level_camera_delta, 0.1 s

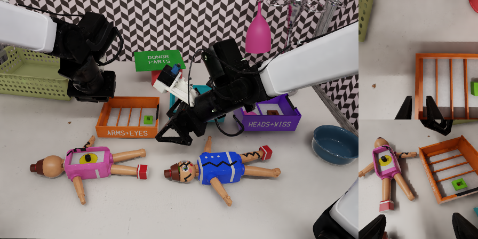R -14 384 431, -77 62 14, 24 8 97, 86. L -191 394 537, -3 86 51, 100 1 4, 17. Camera 480, 2 65 76, 100 -3 0

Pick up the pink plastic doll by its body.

R441509465508467510504 L500500500500500500499
